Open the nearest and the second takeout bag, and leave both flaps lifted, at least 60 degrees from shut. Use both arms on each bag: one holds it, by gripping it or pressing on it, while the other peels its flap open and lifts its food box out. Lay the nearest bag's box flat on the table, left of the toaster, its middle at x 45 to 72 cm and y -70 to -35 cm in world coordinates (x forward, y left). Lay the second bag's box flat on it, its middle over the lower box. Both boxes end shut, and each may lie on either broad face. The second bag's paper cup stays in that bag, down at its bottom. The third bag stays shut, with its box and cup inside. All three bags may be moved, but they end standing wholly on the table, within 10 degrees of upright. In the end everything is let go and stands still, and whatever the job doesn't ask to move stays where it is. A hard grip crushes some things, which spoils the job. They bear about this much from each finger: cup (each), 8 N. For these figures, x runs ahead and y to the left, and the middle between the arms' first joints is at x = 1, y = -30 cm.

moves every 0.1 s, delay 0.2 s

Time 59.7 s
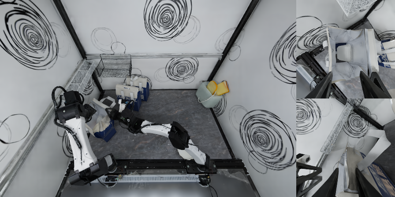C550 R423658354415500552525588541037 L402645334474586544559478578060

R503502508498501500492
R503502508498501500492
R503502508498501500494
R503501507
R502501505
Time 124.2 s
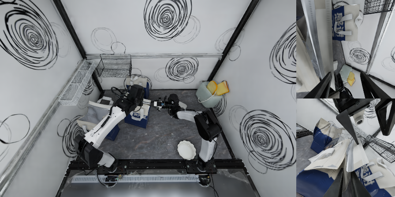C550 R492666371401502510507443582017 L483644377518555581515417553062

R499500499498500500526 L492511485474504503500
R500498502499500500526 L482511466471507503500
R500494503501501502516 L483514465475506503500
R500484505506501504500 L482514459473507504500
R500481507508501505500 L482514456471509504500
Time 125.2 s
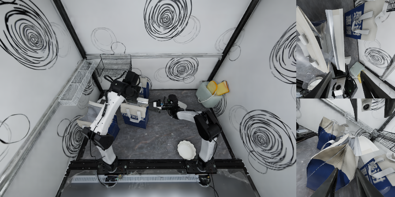C550 R493672369401509507503454589041 L476642369520583552525445579062

R529457497517500508500 L502508495494502500500
R514447499514505509507 L502507496494501500500
R503445503510509509507 L501506497495501500500
R501447505507512509500 L500504498497500500500
R499447507507512509506 L499502498
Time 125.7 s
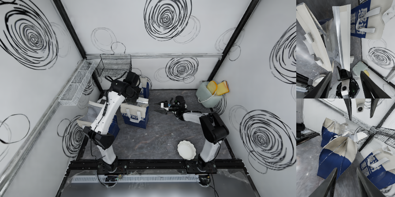C550 R505672367401508510505458591046 L476644367520586547527449582062

R498452508507512508506
R498456508507511507500
R499459508507510507500
R500458508508509507500
R500457508508509507500
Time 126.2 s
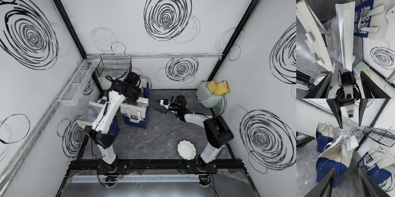C550 R504665368402507519515464592053 L476645367520587545528451583062

R500455507509509507500
R499453506510508508500
R500455506493507513500
R501457506475506518500
R502458506460506522500
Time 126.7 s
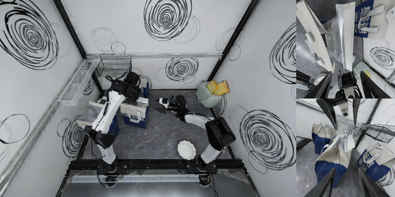C550 R503664368404509525522471593053 L476645367520587545528451583062

R501458505452505524500
R501457504449505525500
R501457504447505526500
R501456504466505521500
R501455504485504516500
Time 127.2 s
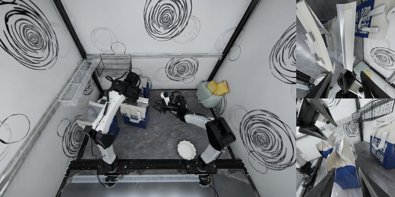C550 R503664369404510527528538588053 L476645367520587544528452583062

R501455504501503512500
R501454504509503510500
R501453504513503509500
R501453504515503509500
R501456503516502508500
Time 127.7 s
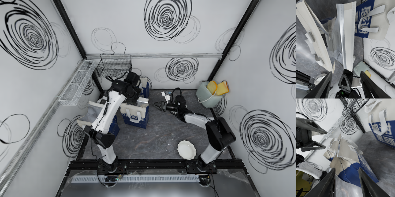C550 R504664369404510527526568568053 L476645367520587544528452583062

R500465502515501506500
R500479502511501504500
R500490501507501503500
R500496501505500501500
hold
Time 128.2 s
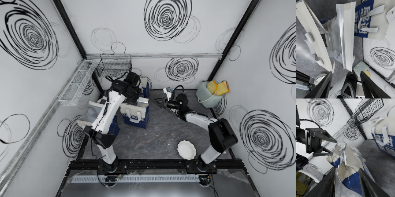C550 R504654370404501530524562574053 L476645367520587545528451583062

R500503500
R500504500
R500504500
R500504500
R500504500
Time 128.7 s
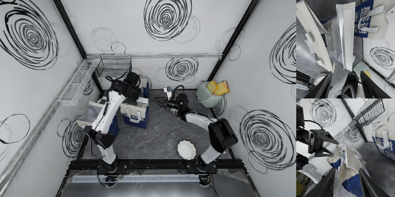C550 R504652370405499530523559577053 L476645367520587545528451583062

R500504500
R500504500
R500504501
R500504501
R500504501
R500503501
R500503501
R500503501
R500502501
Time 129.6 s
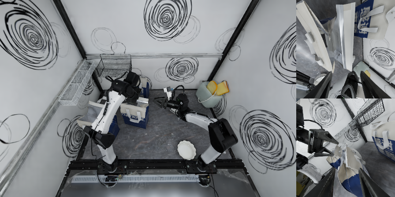C550 R504652370405499530524559577053 L476645367520587545528451583062

hold
R491504501500498500495
R482507502501496500495
R475506503502495500492
R471502501503495501492
R480495499504496502494
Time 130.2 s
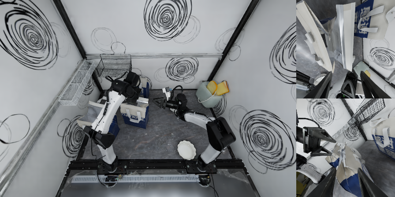C550 R501656371404501528523561576048 L476645367520587545528451583062

R482491500505498502500
R484490502504500502500
R483490503504500502500
R487493502503501501500
R490495504503501501495
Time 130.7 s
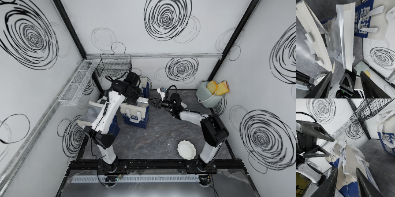C550 R493657371403501523519560577041 L476645367520587545528451583062

R491496504502502501495
R489496504
R488496503
R488496503
R490496504
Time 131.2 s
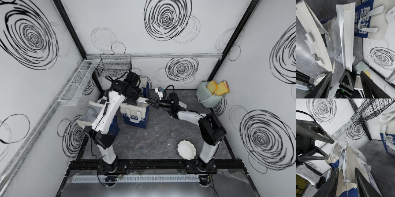C550 R490657372403500523519559578037 L476645367520587545528451583062

R493497503501501501495
R496497503501501500495
R497497502501501500492
R497496501501501501492
R497496501501501501492
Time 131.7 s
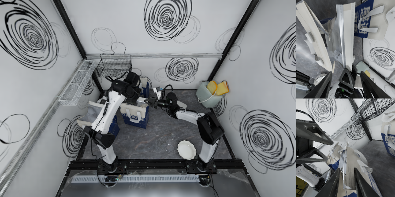C550 R487657373403500523519559578031 L476645367520587545528451583062

R497496501
R498496501
R498497501
R499498500
hold
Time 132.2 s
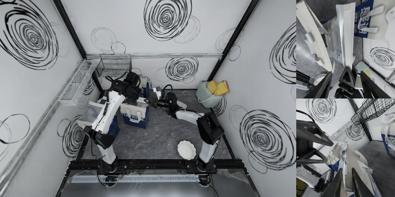C550 R487656373403500523519559578023 L476645367520587545528451583062

R500499500501500500495
R500499500501500500495
R500499500501500500492
R500499500501500500492
R500499500501500500493
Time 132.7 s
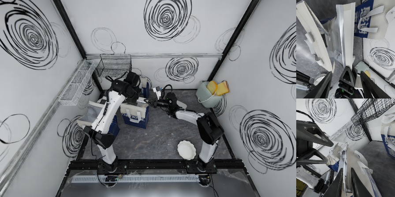C550 R487656373403500524519559579017 L476645367520587545528451583062

hold
hold
hold
hold
hold
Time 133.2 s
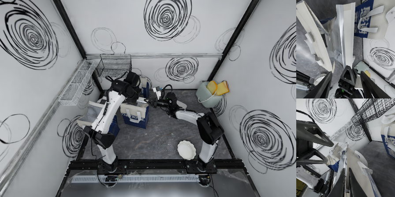C550 R487656373403500524519558579008 L476645367520587545528451583062

R500500500500500500495
R500500500500500500495
hold
hold
hold
R501501500499500500506
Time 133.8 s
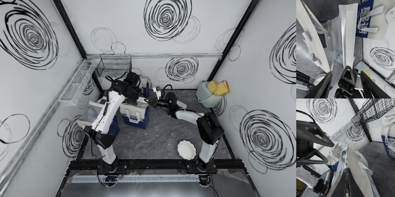C550 R487655373403499524519558579003 L476645367520587545528451583062

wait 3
R502503507496500501500
R504504514493500501500
R506505520490500502500
R508506523488500502500
R507506517490500501500
R507507515490499501500
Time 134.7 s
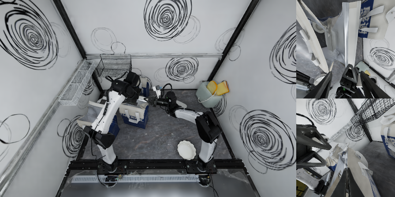C550 R486655376403499523518561577003 L476645367520587545528451583062

R506507513490499501500
R506507514489499501500
R505507511491499500500
R505507509492499500500
R505506509492499500500
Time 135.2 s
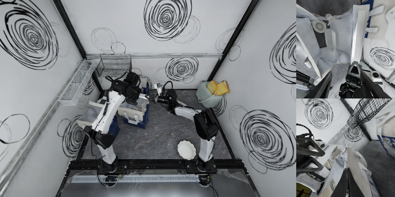C550 R488656382403498524516568572003 L476645367520587545528451583062

R505507511492500500500
R506507512491500500500
R506507512491500500500
R505506509493500500500
R505506506494500500500
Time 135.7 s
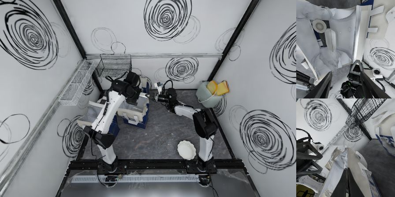C550 R489656385403498523515571568003 L476645367520587545528451583062

R504506504495500499500
R504506504496500499500
R504506504496500499500
R504506504496500499500
R504505503496500499500
R503505503497500499500
